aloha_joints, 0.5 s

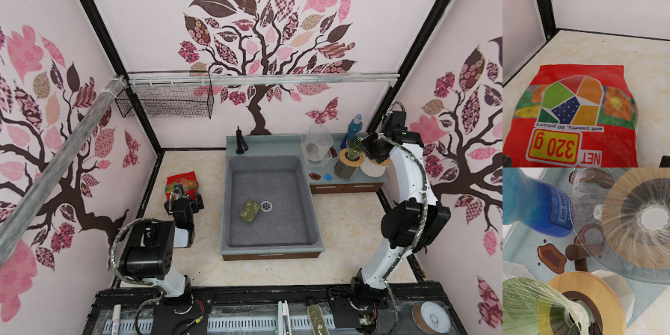R joints -13 107 114 -59 -1 43, 468 -407 268, 60 -12 -79, -68 -60 -43, 8. L joints 0 92 20 52 -15 -4, 384 354 86, 90 29 -32, 29 -96 -4, 95. Camera -126 62 885, 64 -1 -77, -2 -100 -1
[0.008, 1.603, 0.353, 0.905, -0.268, -0.067, 1.00, -0.223, 1.865, 1.983, -1.034, -0.021, 0.750, 0.08]

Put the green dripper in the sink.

[0.008, 1.603, 0.353, 0.905, -0.268, -0.067, 1.00, -0.224, 1.919, 2.200, -1.186, -0.023, 0.752, 0.00]
